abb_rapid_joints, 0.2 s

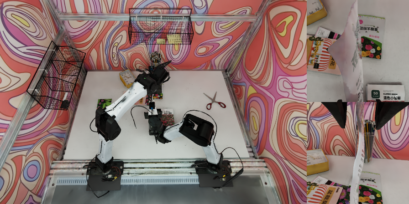R joints 63 119 53 66 60 -4, 341 36 150, 100 3 1, 3 -100 6, 1. L joints -43 112 117 -66 -24 -38, 393 39 231, 58 1 -81, 3 -100 2, 30. Camera -192 39 985, 54 -1 -84, -1 -100 0
T_ROB_R: MoveAbsJ [63.0,118.7,53.4,65.6,60.5,-3.8], vmax, fine, tool0;
T_ROB_R: g_MoveTo 1.1;
T_ROB_L: MoveAbsJ [-42.8,112.5,116.6,-65.9,-23.6,-38.0], vmax, fine, tool0;
T_ROB_L: g_MoveTo 29.9;

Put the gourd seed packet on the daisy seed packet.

T_ROB_R: MoveAbsJ [63.2,117.7,53.1,64.7,60.4,-2.7], vmax, fine, tool0;
T_ROB_R: g_MoveTo 0.0;
T_ROB_L: MoveAbsJ [-44.6,110.6,121.9,-72.9,-24.3,-39.5], vmax, fine, tool0;
T_ROB_L: g_MoveTo 30.1;
